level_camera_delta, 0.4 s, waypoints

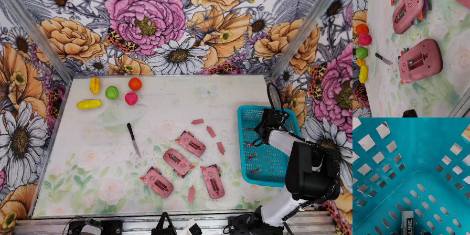R 454 824 373, 49 78 40, 64 -1 -76, 23. L -31 743 11, -8 49 87, 29 84 -45, 0. Camera 843, 1 88 48, 100 -1 0

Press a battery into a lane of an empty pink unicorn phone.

R501500506501499500501 L500500500500500500500
